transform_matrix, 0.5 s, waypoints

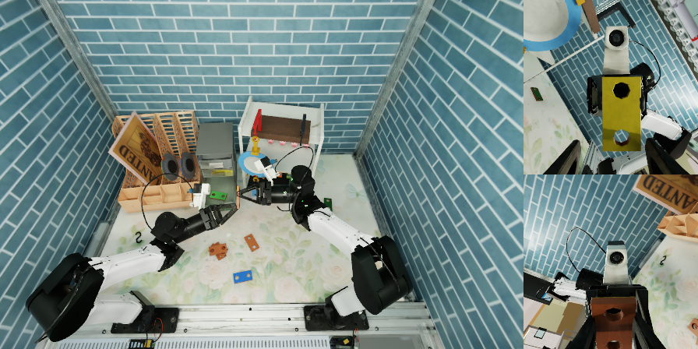R 284 -8 303, 1 100 -1, 49 -1 -87, 34. L 253 17 276, 35 -91 20, -49 0 87, 59. Camera -128 -60 894, 64 -1 -77, -1 -100 1
right matrix: 0.871 0.492 0.010 0.284 -0.006 -0.010 1.000 -0.008 0.492 -0.871 -0.005 0.303; gripper: 0.034
left matrix: 0.799 -0.486 0.354 0.253 0.405 0.000 -0.914 0.017 0.444 0.874 0.196 0.276; gripper: 0.059

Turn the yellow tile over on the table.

right matrix: 0.872 0.489 0.009 0.284 -0.008 -0.005 1.000 -0.008 0.489 -0.872 0.000 0.302; gripper: 0.028
left matrix: 0.787 -0.503 0.356 0.260 0.419 0.012 -0.908 0.007 0.453 0.864 0.220 0.289; gripper: 0.060
